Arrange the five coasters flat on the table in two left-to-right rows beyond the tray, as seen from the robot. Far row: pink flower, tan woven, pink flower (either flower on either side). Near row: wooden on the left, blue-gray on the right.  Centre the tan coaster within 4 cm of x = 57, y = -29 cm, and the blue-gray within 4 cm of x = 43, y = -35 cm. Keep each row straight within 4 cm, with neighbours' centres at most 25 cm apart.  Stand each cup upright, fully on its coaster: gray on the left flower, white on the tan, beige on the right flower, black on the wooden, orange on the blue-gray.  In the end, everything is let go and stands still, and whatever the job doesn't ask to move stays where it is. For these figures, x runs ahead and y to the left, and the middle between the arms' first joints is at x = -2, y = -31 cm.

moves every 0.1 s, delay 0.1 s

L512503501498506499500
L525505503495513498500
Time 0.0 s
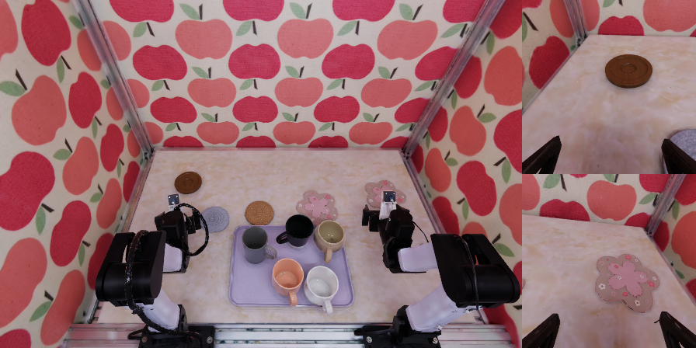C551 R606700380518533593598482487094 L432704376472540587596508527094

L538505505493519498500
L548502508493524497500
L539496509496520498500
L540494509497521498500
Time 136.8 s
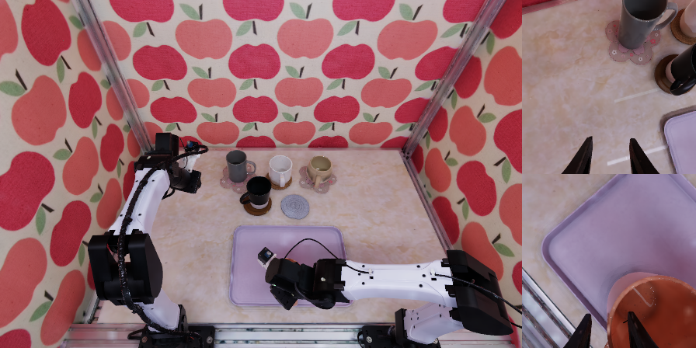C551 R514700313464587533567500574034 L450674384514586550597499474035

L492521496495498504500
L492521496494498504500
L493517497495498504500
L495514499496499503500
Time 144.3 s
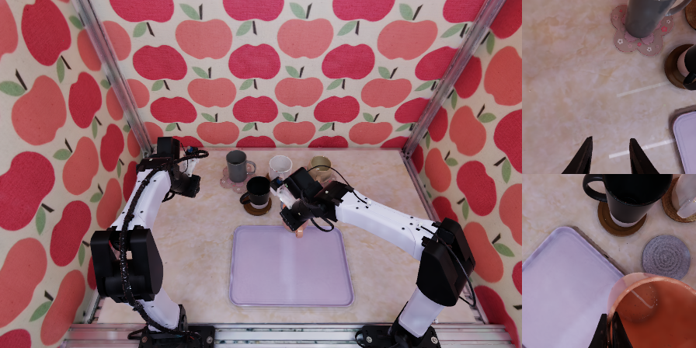C551 R522687360468588534574501567006 L448679383511588546597501476035

R504488541501501501495
R504490536
R504498534502501501495
R503504534
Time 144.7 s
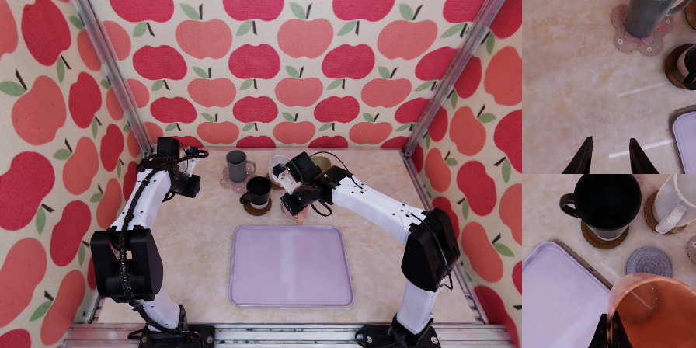C551 R524686373469588536576500565006 L448679383511588546597501476035

R500504530501500501495
R501506530501501502495
R501505528502501502495
R499504528503501503495
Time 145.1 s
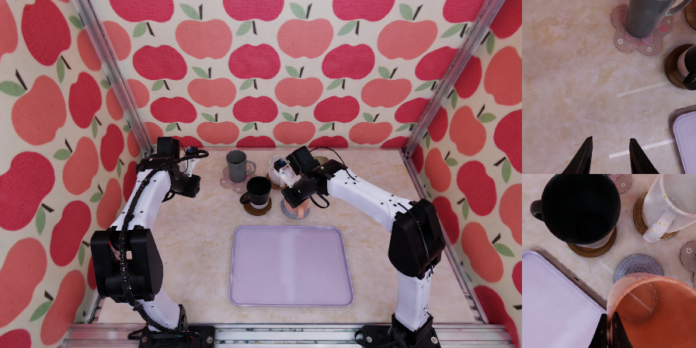C551 R525691380471589534577501564006 L448679383511588546597501476035

R497500523504501503495
R496500518504500503495
R496499513504500503495
R496500512504500504495
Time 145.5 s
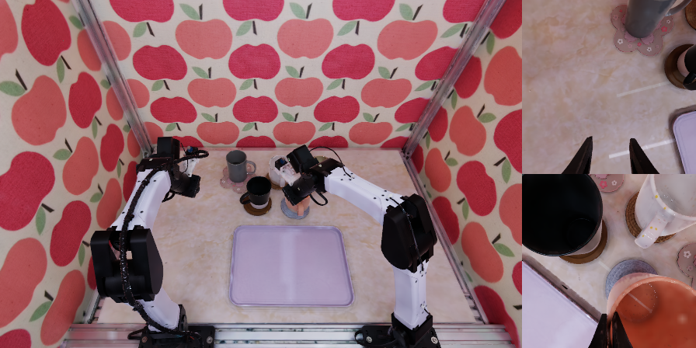C551 R526695385471589534578501563006 L448679383511588546597501476035

R497499511504500503495
R498502508503500503495
R499506505
R500510502500500501495
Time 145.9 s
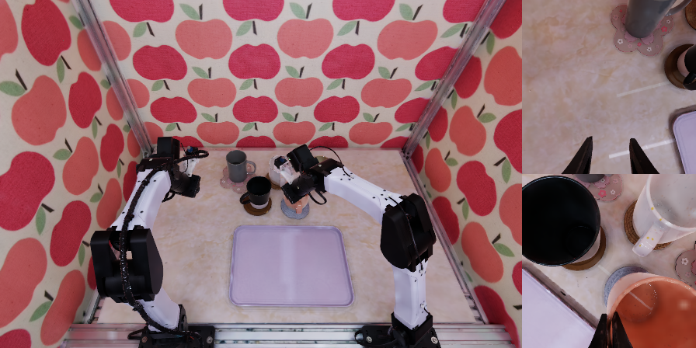C551 R525695387469588537578500563006 L448679383511588546597501476035

R501512501
R502511501
R501508501
R501505502
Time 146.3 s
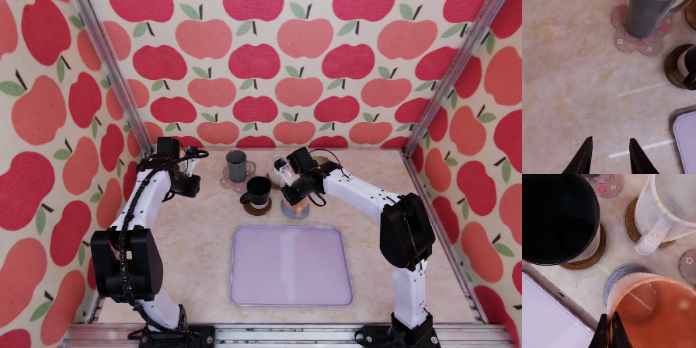C551 R525698387470588536578501563006 L448679383511588546597501476035

R500502503
R500501503
R501502502
R501502502
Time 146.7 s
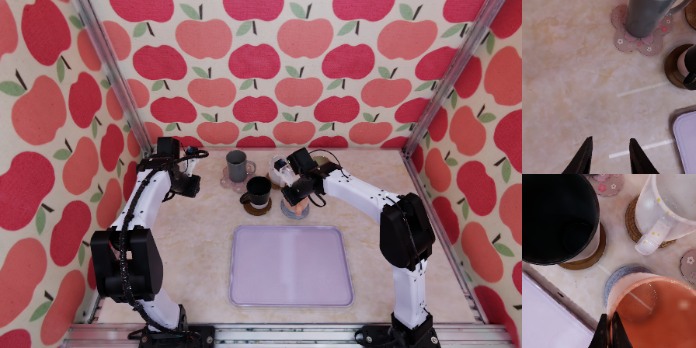C551 R525698387470588536578501563006 L448679383511588546597501476035

R501502502
hold
hold
hold
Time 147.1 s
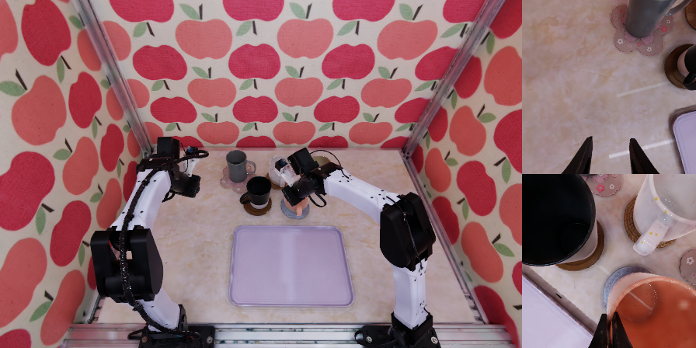C551 R525698388469588537578501563006 L448679383511588546597501476035

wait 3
R501506498499500499495
R502512496498500498495
R505519491495500496495
R508523487492500494495
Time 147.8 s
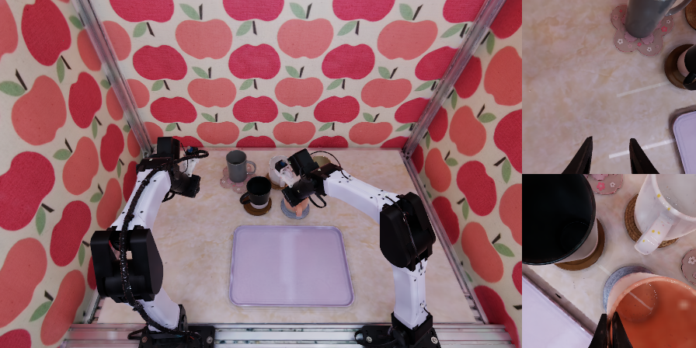C551 R526699387469588536578501563006 L448679383511588546597501476035

R508510488493500495530
R508498487493500495530
R510483489495502496520
R511468492498503499500
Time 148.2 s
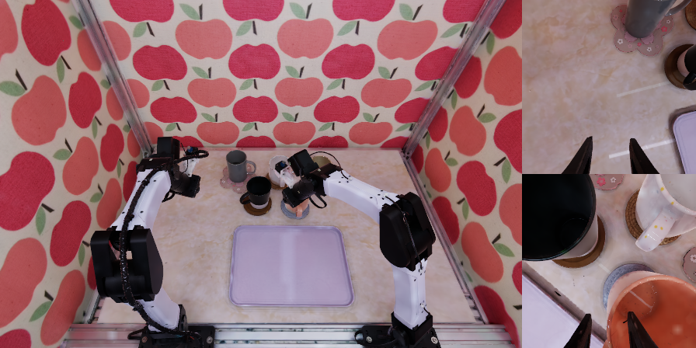C551 R526699386470589535577501563034 L448679383511588546597501476035

R523465493500507500500
R537464492501511501500
R544468492502513501500
R549478489500515500500
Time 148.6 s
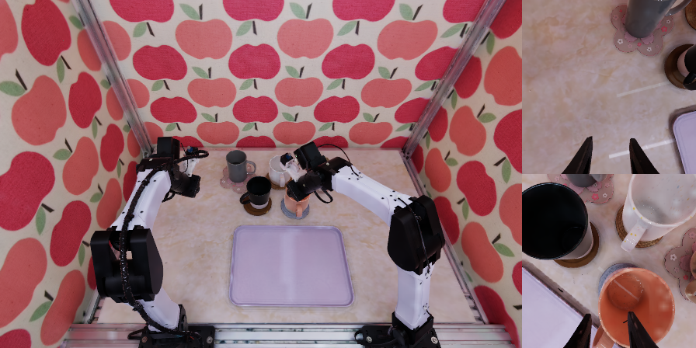C551 R533688388469586541581501559034 L448679383511588546597501476035

R548488488499515500500
R548492489499515500500
R536494490498512500500
R536493490499512500500
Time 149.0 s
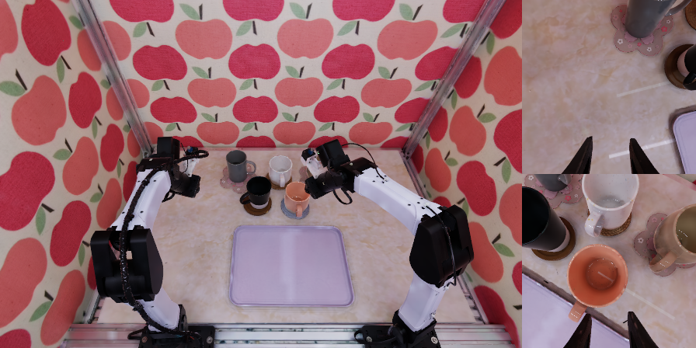C551 R547684387474585547588500548034 L448679383511588546597501476035

R538494489499513500500
R546496485498514500500
R538496488498512500500
R537496489499512500500
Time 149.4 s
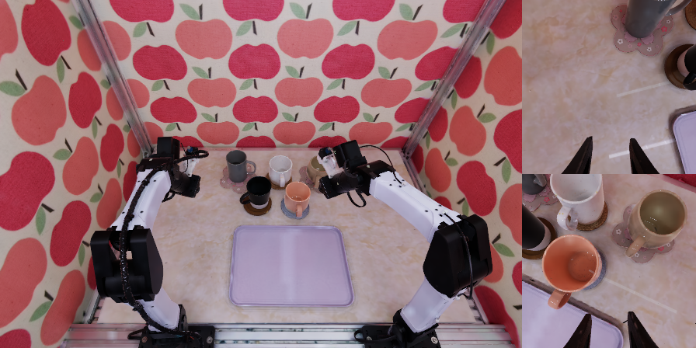C551 R558681386479583551593500538034 L448679383511588546597501476035

R538498488499513500500
R545501485498514500500
R537500488498512500500
R537500489499512500500
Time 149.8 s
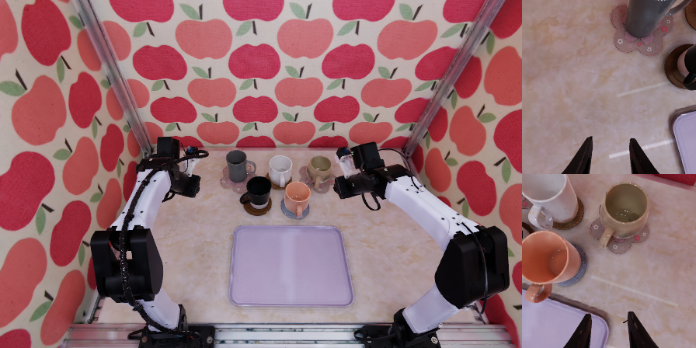C551 R568680385483583554596500529034 L448679383511588546597501476035

R534503488499511501500
R535506486498511501500
R533504488499511501500
R521502491499508501500
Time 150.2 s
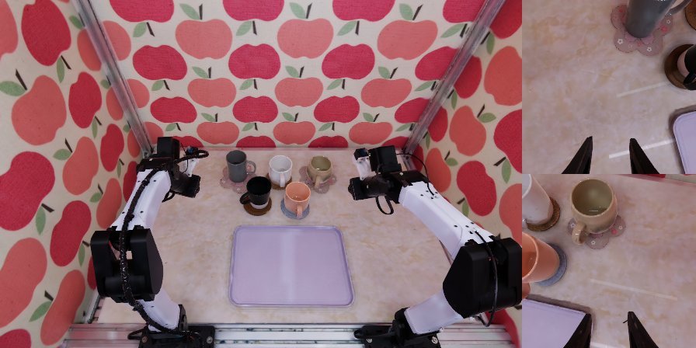C551 R581680383490581557598500518034 L448679383511588546597501476035

R515505490498506500500
R513507490497506500500
R514509488496506501500
R514508489497506501500
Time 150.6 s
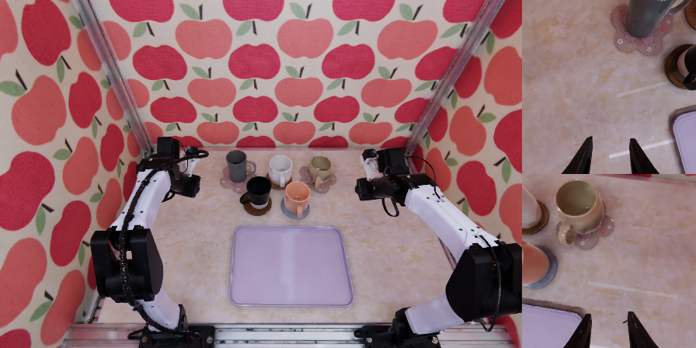C551 R585681383492581558599500514034 L448679383511588546597501476035

R512507489497505501500
R510506489497505501500
R510506490497505500500
R510506489497505500500
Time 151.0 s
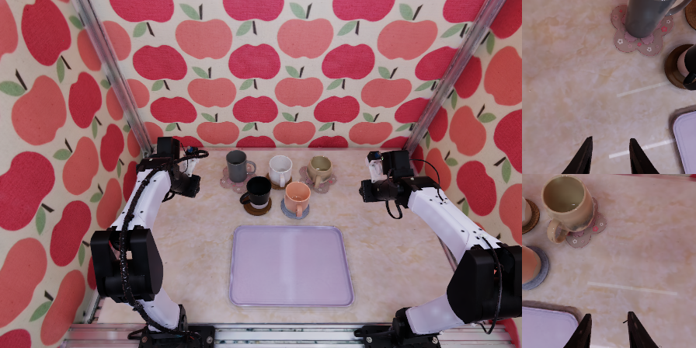C551 R588682383493581559599500511034 L448679383511588546597501476035

R508506490497504501500
R505505490497503501500
R503504491497503501500
R502504491497503500500
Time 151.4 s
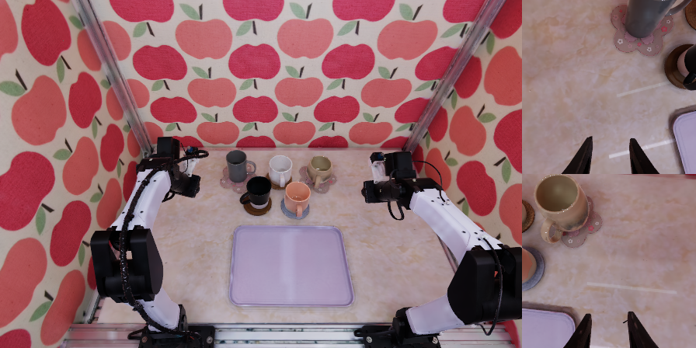C551 R590682382494580559600500509034 L448679383511588546597501476035

R502504490496503500500
R502504490496502501500
R501504491496502501500
R501505492496502500500
